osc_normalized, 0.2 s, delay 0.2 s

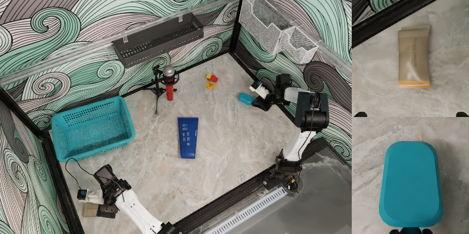R 350 -425 54, 56 26 -79, 38 -93 -4, 18. L 229 424 126, 24 42 -87, 87 -50 -1, 79. Camera -146 305 1189, 46 -25 -85, -49 -87 -1

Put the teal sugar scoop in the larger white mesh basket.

[0.085, 0.051, 0.348, -0.046, -0.097, -0.083, 0.90, 0.000, 0.000, 0.000, 0.000, 0.000, 0.000, -0.74]
